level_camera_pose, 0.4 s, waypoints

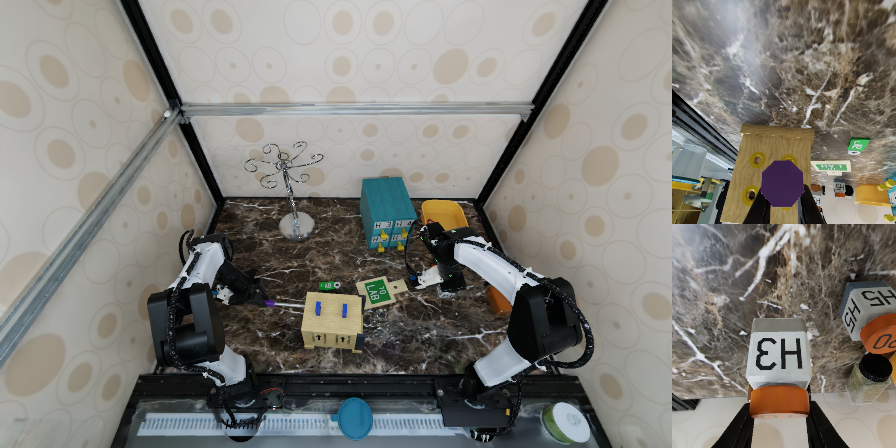R 357 767 406, 38 92 4, 0 -5 100, 35. L -208 763 352, 51 85 -12, 8 9 99, 17. Camera 883, 0 76 65, 100 -1 0
R589692351538592504500495600035 L448691338551585488508509599017

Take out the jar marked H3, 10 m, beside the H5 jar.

R593697352549587502499499600030 L448691338551585488508509599000
